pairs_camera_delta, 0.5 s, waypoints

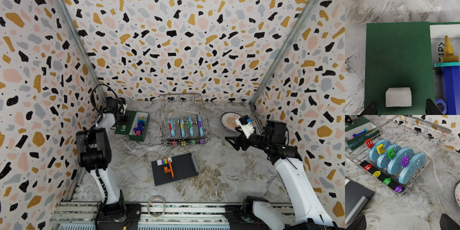R 292 92 735, -58 -17 80, 75 -49 44, 80. L -307 33 974, 5 11 99, 99 9 -6, 52. Camera 870, 2 -64 -77

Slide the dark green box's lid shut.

R: rotation rx=+0.1 ry=+0.0 rz=+0.0 | L: position x=-3 y=+4 z=+15 rotation rx=+0.7 ry=-0.1 rz=+0.0 grip=+1
